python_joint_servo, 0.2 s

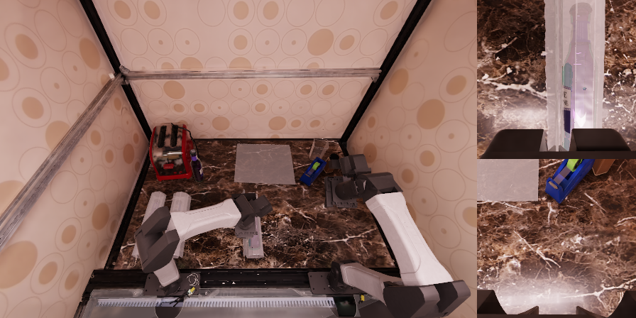R joints 6 66 74 -73 3 9, 209 -284 206, 42 -1 -91, -5 -100 -1, 45. L joints -61 96 69 -54 -10 -61, 145 29 73, 23 -5 -97, 1 -100 5, 3. Camera -125 62 876, 64 -1 -77, -1 -100 0
right.servo_j([0.109, 1.158, 1.284, -1.273, 0.056, 0.150])
right.gripper.move(0.045)
left.servo_j([-1.060, 1.677, 1.212, -0.951, -0.175, -1.061])
left.gripper.move(0.003)

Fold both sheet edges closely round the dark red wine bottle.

right.servo_j([-0.091, 1.126, 1.242, -1.272, -0.032, -0.085])
right.gripper.move(0.050)
left.servo_j([-1.101, 1.747, 1.319, -1.014, -0.219, -1.096])
left.gripper.move(0.000)
